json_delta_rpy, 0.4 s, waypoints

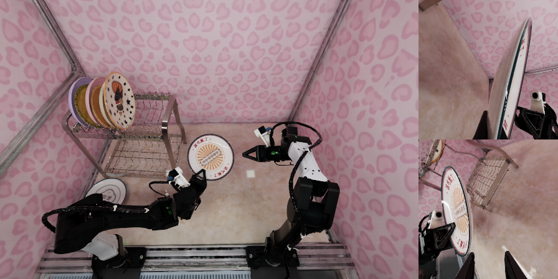R 342 -218 232, 24 88 -40, 47 -47 -75, 32. L 272 -30 209, 93 -33 -14, 2 -34 94, 6. Camera -122 -60 890, 64 0 -77, -1 -100 -1

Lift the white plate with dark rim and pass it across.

{"right": {"position": {"x": -40.7, "y": 43.7, "z": -30.0}, "rotation": {"roll": -3.0, "pitch": 12.4, "yaw": 0.4}}, "left": {"position": {"x": 18.3, "y": 12.6, "z": 65.5}, "rotation": {"roll": 10.9, "pitch": -2.7, "yaw": 4.8}, "grip": 0.00}}
